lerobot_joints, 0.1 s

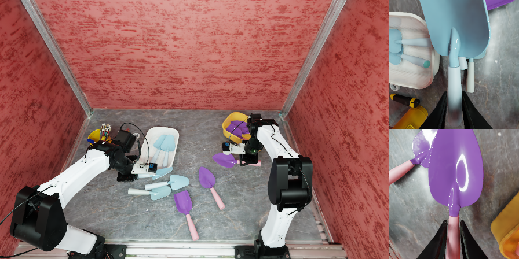R joints 2 108 87 -69 -11 -80, 350 -261 96, 0 18 -98, 99 -14 -3, 19. L joints -18 85 64 -57 8 72, 274 190 105, 14 -18 -97, -99 1 -15, 23. Camera -118 -45 892, 63 0 -78, 1 -100 1
{"right_j1.pos": 1.5, "right_j2.pos": 107.8, "right_j3.pos": 87.3, "right_j4.pos": -69.3, "right_j5.pos": -11.4, "right_j6.pos": -80.1, "right_grip.pos": 21, "left_j1.pos": -17.9, "left_j2.pos": 85.5, "left_j3.pos": 63.7, "left_j4.pos": -56.6, "left_j5.pos": 7.6, "left_j6.pos": 72.3, "left_grip.pos": 26}

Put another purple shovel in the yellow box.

{"right_j1.pos": 1.4, "right_j2.pos": 107.5, "right_j3.pos": 88.0, "right_j4.pos": -69.8, "right_j5.pos": -11.1, "right_j6.pos": -79.3, "right_grip.pos": 0, "left_j1.pos": -17.9, "left_j2.pos": 85.5, "left_j3.pos": 63.7, "left_j4.pos": -56.6, "left_j5.pos": 7.5, "left_j6.pos": 72.3, "left_grip.pos": 0}
